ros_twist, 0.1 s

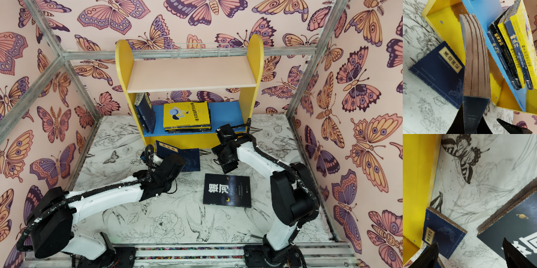R 359 -135 98, 34 19 -92, -81 -44 -39, 76. L 325 71 165, 84 -3 -54, 44 -53 73, 10. Camera -130 -55 882, 64 0 -77, -1 -100 -1

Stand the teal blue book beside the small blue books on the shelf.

right_twist: {linear: {x: 0.000, y: 0.000, z: 0.000}, angular: {x: 0.00, y: 0.00, z: 0.00}}
right_gripper: {position: 0.075}
left_twist: {linear: {x: 0.019, y: 0.037, z: 0.105}, angular: {x: 0.58, y: -0.16, z: -0.21}}
left_gripper: {position: 0.000}
